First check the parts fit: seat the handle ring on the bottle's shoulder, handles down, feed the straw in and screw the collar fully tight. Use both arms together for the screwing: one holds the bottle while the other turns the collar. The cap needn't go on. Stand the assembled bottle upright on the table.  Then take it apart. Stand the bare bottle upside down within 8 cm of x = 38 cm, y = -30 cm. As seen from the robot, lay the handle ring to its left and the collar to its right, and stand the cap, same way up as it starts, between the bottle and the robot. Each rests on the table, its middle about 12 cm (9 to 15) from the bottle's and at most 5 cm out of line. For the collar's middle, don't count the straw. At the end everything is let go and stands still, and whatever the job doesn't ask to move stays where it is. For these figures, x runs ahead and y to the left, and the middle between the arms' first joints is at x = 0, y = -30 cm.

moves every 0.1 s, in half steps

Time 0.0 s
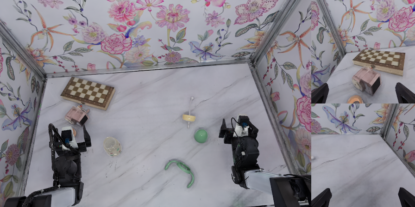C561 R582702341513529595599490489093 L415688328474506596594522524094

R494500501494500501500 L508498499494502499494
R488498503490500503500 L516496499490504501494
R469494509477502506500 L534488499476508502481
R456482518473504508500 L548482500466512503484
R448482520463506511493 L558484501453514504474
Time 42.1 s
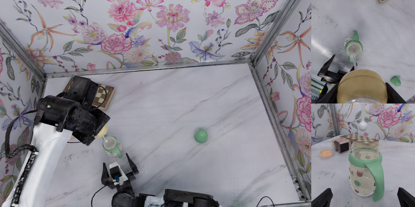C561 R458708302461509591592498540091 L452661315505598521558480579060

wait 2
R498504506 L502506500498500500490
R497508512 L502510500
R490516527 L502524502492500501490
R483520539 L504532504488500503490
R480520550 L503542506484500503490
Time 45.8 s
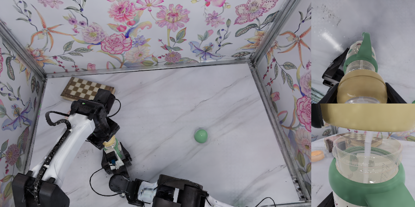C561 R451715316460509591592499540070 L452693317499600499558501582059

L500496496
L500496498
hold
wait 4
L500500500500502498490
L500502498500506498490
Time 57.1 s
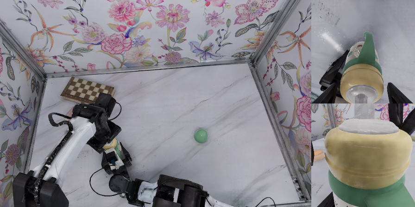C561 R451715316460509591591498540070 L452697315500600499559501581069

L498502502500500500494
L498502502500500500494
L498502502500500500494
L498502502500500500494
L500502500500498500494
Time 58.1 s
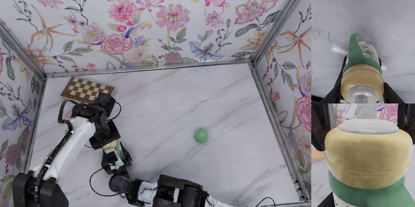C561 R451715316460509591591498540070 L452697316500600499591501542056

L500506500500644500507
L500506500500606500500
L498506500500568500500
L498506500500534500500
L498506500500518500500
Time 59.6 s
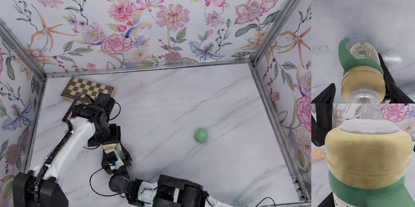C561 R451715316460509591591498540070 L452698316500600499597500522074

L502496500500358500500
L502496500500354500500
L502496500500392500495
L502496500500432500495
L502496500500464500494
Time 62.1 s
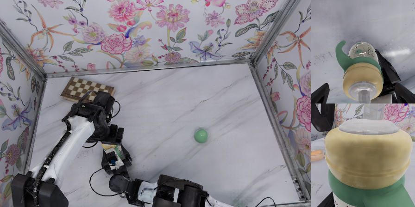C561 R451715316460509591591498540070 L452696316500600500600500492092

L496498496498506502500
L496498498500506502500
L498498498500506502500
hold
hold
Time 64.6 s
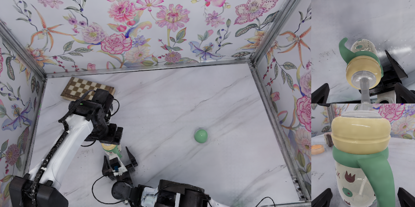C561 R455716311461510592592496539091 L451692315499600499599501488092

R495484494
R496492496
hold
hold
hold
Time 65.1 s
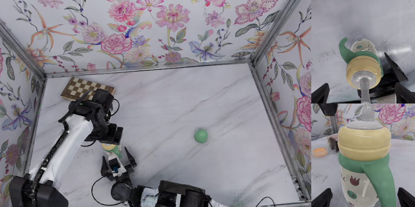C561 R454714310460509591592498540091 L451692315499600499599501489092

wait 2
R498502506
R495502512 L500502502500498500500
R490502521 L500502502500494500500
R482502527 L500504500500492500500
R479504534 L500504500500492500500
R479512536 L500504500500492500500
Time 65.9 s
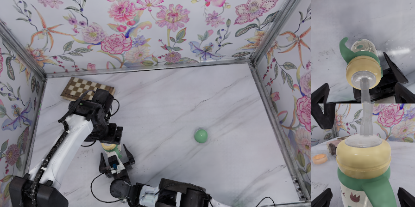C561 R453710313461507592592502539091 L451692315499600499600501492092

R484526527499498492500 L500504500
R489536517499498488500 L500504500
R491544509497496488500 L500504500
R494546505497496486500 L500504500
R493548507497498486500 L500508500
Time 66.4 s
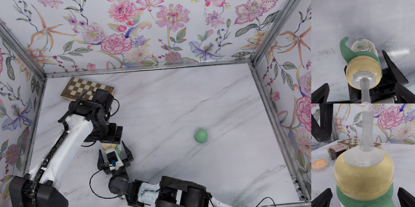C561 R452708315461506592592503539091 L451692316499600499600501494092

R495546508497498486500 L500512500
R495546508497498488491 L500518500500500500491
R498542506499498490491 L498524498498500500491
R500528504499498492482 L498526498498502500492
R498508500500500498482 L500522498
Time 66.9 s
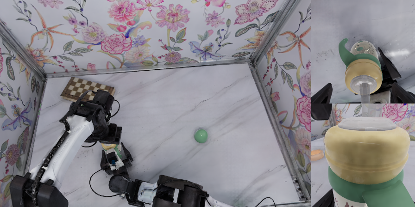C561 R451715316461510591592498540075 L451694316500600500600500494082

R496492500500500502482 L500520498498502500494
R498490500502500502482 L500520498498502500495
R498490500502500502491 L500518496
R498490500502500504491 L500516496
R498490500502500504491 L500512496
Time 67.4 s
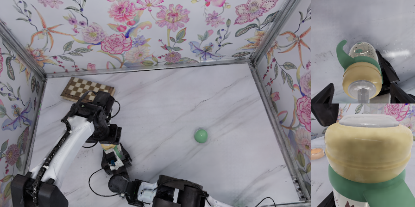C561 R451716316460510591591497540070 L452695316500600500600500494078

R500490500 L500512496
R500490500 L500512496
R500492500 L501512494
R500492500 L500510496
R500494500 L500506496
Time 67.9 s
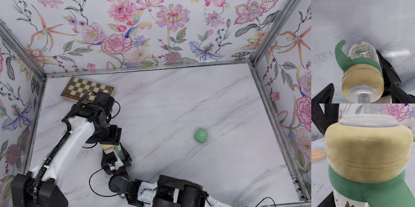C561 R451715316460509591591498540070 L451696316499600500600501494078

hold
hold
hold
hold
L502504498500512500500
L502506498500524500500
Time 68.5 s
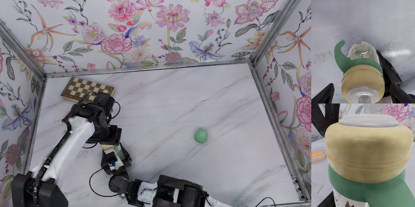C561 R451715316460509591591498540070 L451697315499600499600501492078

L502506500500522500492
L502500502500516500492
L502498502500508500485
L502498502500504500485
L502498502500502500485
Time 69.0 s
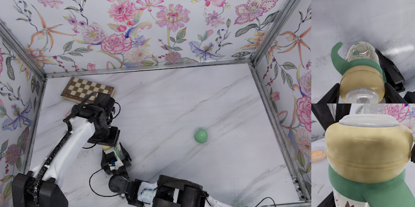C561 R451715316460509591591498541070 L451697315500600499599500484060

L500500502500500500485
L500498502500458500492
L500498502500414500492
L502498502500378500492
L502498502500358500490
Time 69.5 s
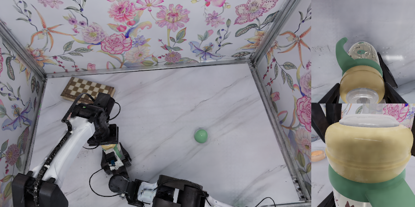C561 R451715316460509591591498541070 L451697315500600499598501519060

L500498502500350500490
L500498502500344500490
L502498502500384500490
L502498502500426500490
L500496502500460500490
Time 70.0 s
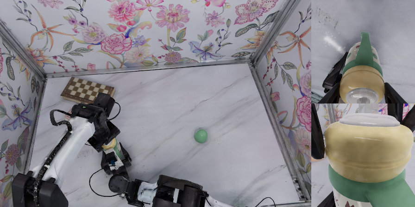C561 R451715316460509591591498541070 L451697315500600499564501576060

L500498502500478500490
L502496502500486500515
L502496502500490500515
L500498502500494500512
L500498500
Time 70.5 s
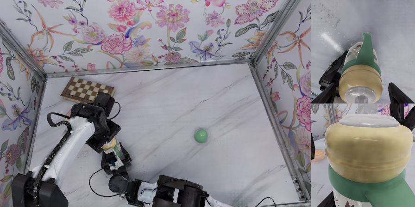C561 R451715316460509591591498541070 L452697316500600500558500581073

hold
hold
L500502498498544500500
L498504496498586502500
L500506496498622502500
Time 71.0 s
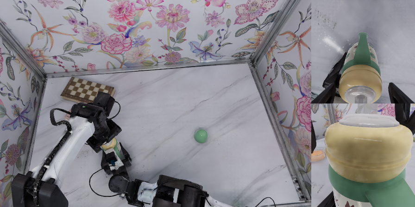C561 R451715316460509591591498540070 L452696316500600500573500569073

L500506496498642502500
L500506496498652502500
L498506496498658502500
L498508496498618502492
L498506496498576500492
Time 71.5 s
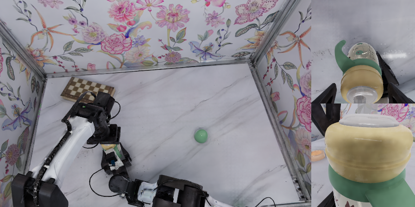C561 R451715316460509591591498540070 L452696316500600500600500497069

L500508496498540500485
L500506498498522500485
L500506496498514500485
L498506498498508500485
L498506496498462500492
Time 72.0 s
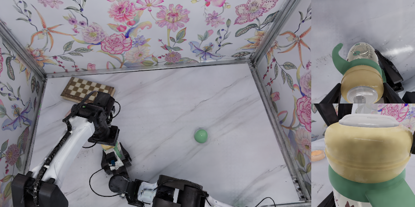C561 R451715316460509591591498540070 L452696316500600500599500485056

L500506496498416500492
L500504496498378500492
L500504496498358500490
L498502496498348500490
L500502496498344500490
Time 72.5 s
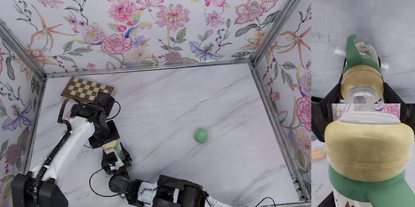C561 R451715316460509591592498540070 L452696316500600500587500550056

R496498500 L500498496498382500490
R494492499 L498496498498422500490
R496492500 L498492498500456500490
R496492500 L500482498500474500490
R496492500 L500462498500484500490
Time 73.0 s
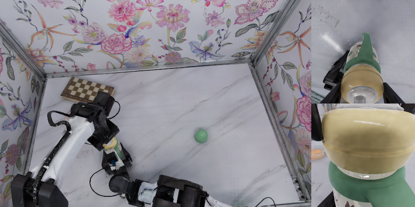C561 R451715316460509591592498540070 L452695316500600500562500579056

R496494500 L500444498500488500490
R496496500 L500420498502492500490
R496496500 L498406496506494499490
R496498500 L497396490510494497490
L496390482514494495490
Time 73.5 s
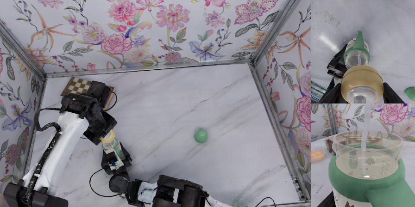C561 R451715316460508591592498540070 L452680318502600505560495580056

L494386479523494494490
L494378477531494491490
L494392479531494491490
L495414484527494492490
L499448490518494496490
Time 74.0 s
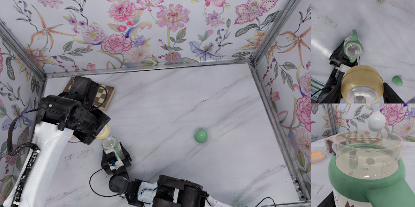C561 R451714316460508591592498540070 L452662316506598520560481578056

L498472496510494497490
L498480498508494497490
L498482500508494497490
L498482500508496497490
L498482500508496497490
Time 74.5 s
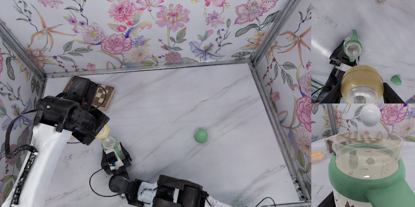C561 R451714316460508591592498540070 L452661315506598521559480578056

L498482500508496499490
L500484500506496499490
L500490502
L500496504
hold
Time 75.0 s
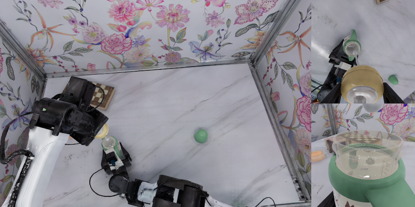C561 R451714316460509591592498540070 L452659315506597523557477579056

hold
R500500500500500500524 L506494501502500500490
R500500500500500500524 L510490499
R500500500500500500517 L529484492506502499490
L545482486506502499490
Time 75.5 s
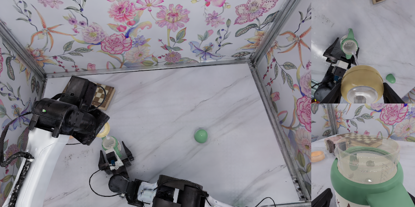C561 R451714316460509591592498540091 L454657315507596526557475578056

R505500490 L560484479506500499490
R507500483 L564482477506498497490
R517492465 L548484480506496499490
R529488446 L533488485504494498490
R536478429 L513494493502494500490
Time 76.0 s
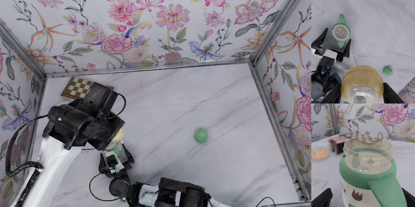C561 R452712311459509591591497542091 L466655311510595529558471576056

R538466425 L502496496
R535470447500506502500 L496500498
R535458463498508504500
R539452471496508502500
R538470481496508498500 L498502498
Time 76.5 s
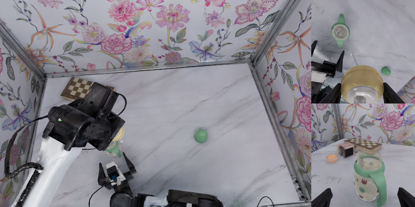C561 R456700300458507590591501542091 L466654311509595530557470577056

R541468489488508501500
R543474492480506504500
R559482493467506507495
R565482493461506515495
R567494494454504516493 L485502509504502498490
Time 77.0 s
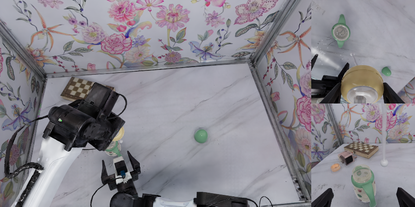C561 R463686298458514590590518539087 L466654311509595530557470577056

R567510492451504514495 L470502518508504499490
R567524494449502512493 L449506530514512497490
R569528496451504510495 L434506547523516494490
R558536497459504505500 L450506544523518492490
R557532495459504505500 L479504540529526490490
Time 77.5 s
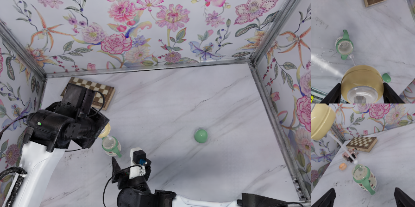C561 R473678297455530584585542531081 L453655315509593537557465574056

R559528493457502506500 L501504536537534487490
R569518494453502510500 L524506524543538486490
R573508494451504514500 L537500519550540484490
R571508492448502516500 L550492520555540485490
R567516488447502514500 L556488521558540483490
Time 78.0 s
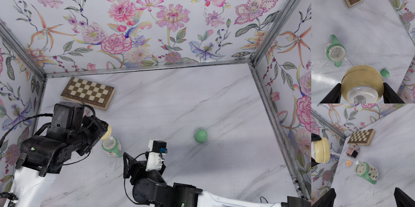C561 R484670297449542575576562517081 L455660313522582552567448553056

R565520485445500511500 L560488521558538483490
R564520483445500511500 L562486521558538483490
R564516483445500511500 L563482519560538483490
R560508483447500514500 L563478519560540481490
R558500483447500516500 L563476515562540481490
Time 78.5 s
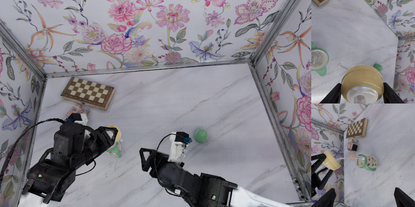C561 R496665296442554561566575496081 L463663312539564566570433524056

R554492482446500518500 L563472513562540481490
R552488480446498520500 L563470509564540483490
R550486478446498520500 L564466507566540481490
R548488478444496519500 L562464503566540481490
R546486476444496521500 L562462501566540481490
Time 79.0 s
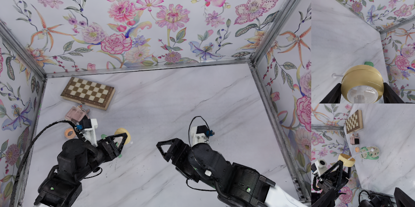C561 R508656296433558547551581472081 L471667311556542571566425493056

R544488476446496520500 L567456494568540482490
R540488473448494520500 L569454488568540482490
R528494474457492514500 L580452475564538483490
R516502477465492511500 L589452465559534485490
R504510478473492506500 L581454467551528486490
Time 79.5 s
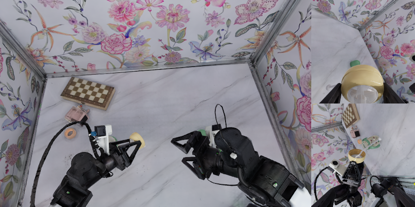C561 R516651294426558534540579453081 L485667305574519565554426460056

R499514484480494500500 L571462470543518488490
R497512492486496499500 L556466479537510489490
R496510498492498497500 L548470482533506491490
R498512502494500498500 L540474483529506490490
R498512504494500498500 L529478488525502492490
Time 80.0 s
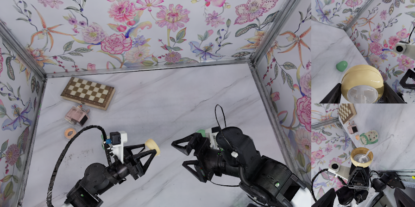C561 R516651292424559529540577450081 L496665300580508560548431446056

R498512504494500498500 L521482492523502492490
R498510504 L519484494521502494490
R498508504 L515486493519502494490
L517488491516504495490
L517488489516504495490
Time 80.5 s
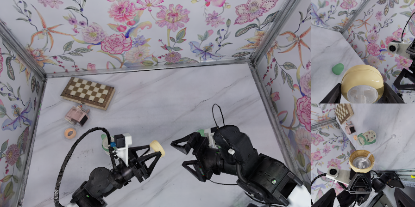C561 R516653293425560528541575448081 L500664299580504559546433442056

L517490489514504495490
L515492491514504495490
L508492495512502495490
L502492496512502497490
L500492496510502497490
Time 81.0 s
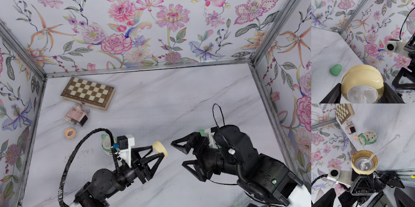C561 R516652293425560528541575448081 L502664298581502559545434440056

L500492496510502497490
L502492496510502497490
L502492496508502497490
L502492498508502497490
L502492498504502496490
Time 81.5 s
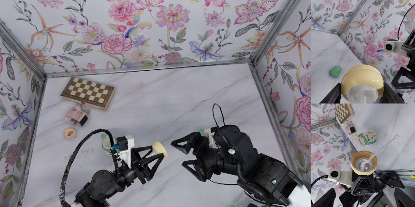C561 R516653293425560528541575448081 L502663298581499559545436438056

L502496498
hold
hold
hold
L500504500
L500504498
L500504498
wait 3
R496502504 L500502500500500502505
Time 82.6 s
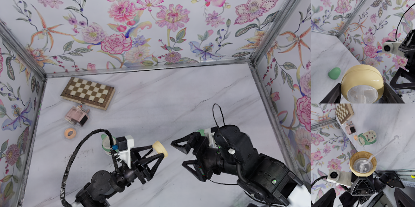C561 R516653293425560528541575448081 L502663298581498559544436437056

R491506507
R481512516
R470518524
R460524527
R453530528504502500500
